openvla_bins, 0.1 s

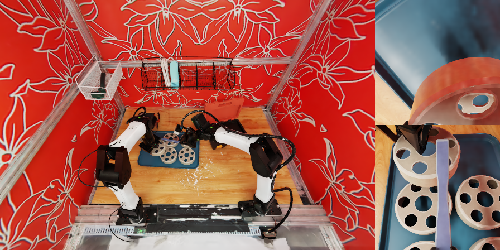R -35 94 861, -74 33 58, 13 -78 61, 12. L -202 144 877, 2 63 77, 57 -65 51, 41. Camera 865, -2 -64 -77

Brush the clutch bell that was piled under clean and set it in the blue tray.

128 128 128 128 128 128 0 127 129 128 128 126 126 57
